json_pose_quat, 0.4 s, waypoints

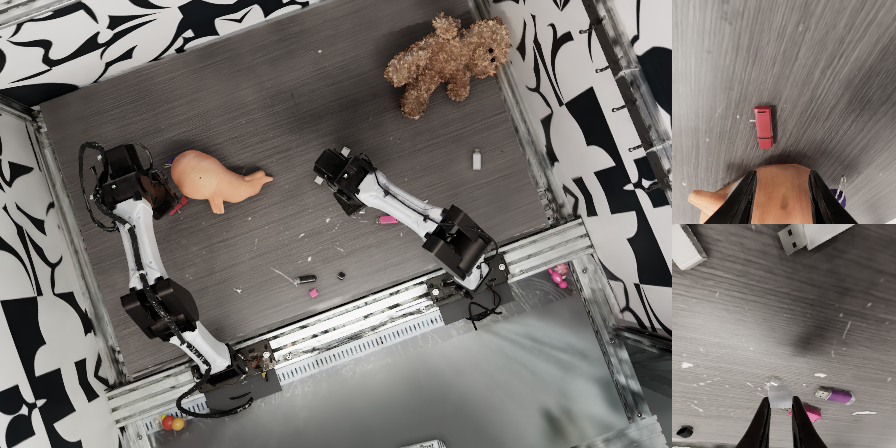R 276 -123 50, -8 -5 -100, 26 -97 3, 14. L 439 307 71, 5 -6 -100, 94 35 3, 41. Camera 172 -28 1389, 5 -1 -100, -34 -94 0
{"right": {"position": [0.276, -0.123, 0.050], "rotation": [0.019, 0.990, 0.130, -0.045], "gripper": 0.014}, "left": {"position": [0.439, 0.307, 0.071], "rotation": [0.039, 0.572, 0.820, -0.009], "gripper": 0.041}}

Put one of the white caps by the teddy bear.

{"right": {"position": [0.273, -0.218, 0.079], "rotation": [0.010, 0.990, -0.137, -0.028], "gripper": 0.007}, "left": {"position": [0.449, 0.221, 0.163], "rotation": [0.076, 0.638, 0.766, 0.015]}}
